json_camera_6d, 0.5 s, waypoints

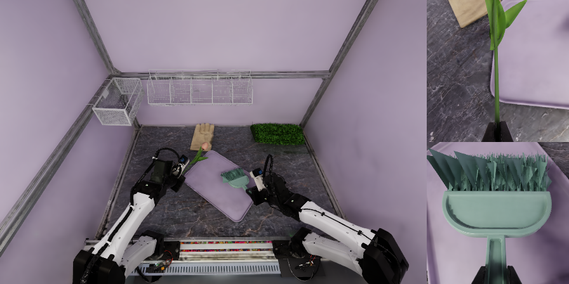R 172 234 836, -52 5 85, 84 -17 52, 19. L -159 157 820, 22 -1 98, 82 54 -18, 3. Camera 888, 0 -64 -77
{"right": {"position": [0.172, 0.234, 0.836], "rotation": [-0.173, -0.984, -0.045, 0.836, -0.171, 0.521], "gripper": 0.019}, "left": {"position": [-0.159, 0.157, 0.820], "rotation": [0.526, -0.841, -0.125, 0.822, 0.541, -0.180], "gripper": 0.003}}

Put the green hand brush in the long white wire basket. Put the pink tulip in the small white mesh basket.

{"right": {"position": [0.159, 0.180, 0.804], "rotation": [-0.057, -0.991, -0.122, 0.795, -0.119, 0.595], "gripper": 0.000}, "left": {"position": [-0.160, 0.117, 0.782], "rotation": [0.479, -0.841, -0.251, 0.851, 0.515, -0.105], "gripper": 0.000}}
